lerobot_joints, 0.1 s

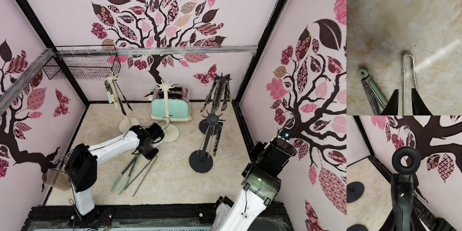R joints -43 43 66 -52 0 0, 174 -465 329, 64 -59 -48, -68 -74 0, 18. L joints -45 111 87 -62 -1 -5, 275 39 77, 8 -3 -100, -63 -78 -3, 19. Camera -108 -95 883, 64 0 -77, -2 -100 -2
{"right_j1.pos": -42.8, "right_j2.pos": 43.0, "right_j3.pos": 66.1, "right_j4.pos": -52.4, "right_j5.pos": 0.4, "right_j6.pos": -0.1, "right_grip.pos": 20, "left_j1.pos": -44.5, "left_j2.pos": 111.1, "left_j3.pos": 87.1, "left_j4.pos": -61.7, "left_j5.pos": -1.0, "left_j6.pos": -5.3, "left_grip.pos": 21}

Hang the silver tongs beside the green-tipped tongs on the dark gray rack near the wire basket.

{"right_j1.pos": -42.8, "right_j2.pos": 43.0, "right_j3.pos": 66.1, "right_j4.pos": -52.4, "right_j5.pos": 0.4, "right_j6.pos": -0.1, "right_grip.pos": 0, "left_j1.pos": -43.6, "left_j2.pos": 112.3, "left_j3.pos": 85.8, "left_j4.pos": -63.2, "left_j5.pos": 0.2, "left_j6.pos": -4.4, "left_grip.pos": 22}
